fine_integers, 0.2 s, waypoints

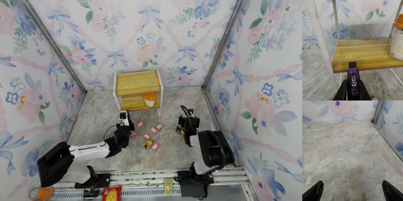R 375 -334 74, 88 -23 -41, -22 -97 7, 92. L 329 96 195, 99 0 -14, -1 -100 -2, 21. Camera -100 -71 892, 62 1 -78, -3 -100 -3
37468,-33379,7396,24839,-2157,15942,9160,32862,9558,19495,-23631,315,-20504,2085

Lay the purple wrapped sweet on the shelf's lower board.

37476,-33379,7411,24835,-2163,15948,9160,33510,9244,20130,-23530,-63,-20804,1720
